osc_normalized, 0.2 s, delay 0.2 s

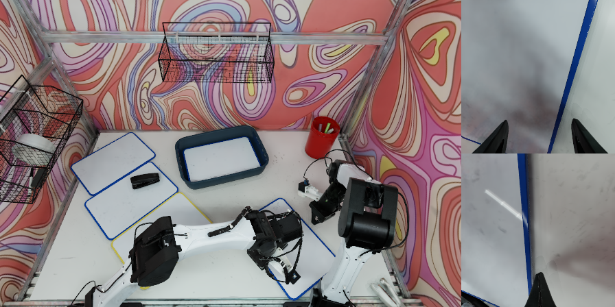R 280 -343 29, -17 26 -95, 51 -80 -31, 0. L 164 -170 42, 15 -19 -97, -61 76 -24, 63. Camera -140 -53 883, 65 0 -76, 0 -100 0

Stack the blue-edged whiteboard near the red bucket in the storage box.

[-0.003, 0.004, -0.027, 0.000, 0.000, 0.000, 1.00, 0.000, 0.000, -0.030, 0.000, 0.000, 0.000, -0.31]
